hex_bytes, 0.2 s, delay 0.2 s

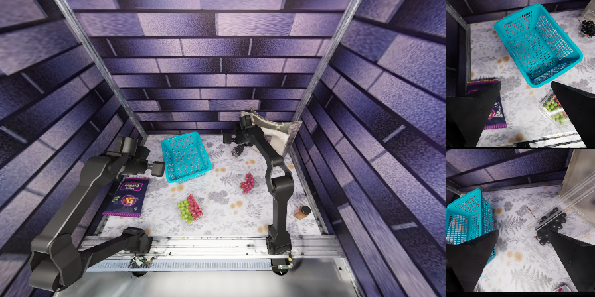R 61 626 565, -39 79 47, 92 35 17, 86. L -333 549 337, 8 86 51, 99 0 -15, 86. Camera 795, 0 77 64, 100 0 0

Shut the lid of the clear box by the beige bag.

7BD7F89667E77C17D1003800800800800800800000
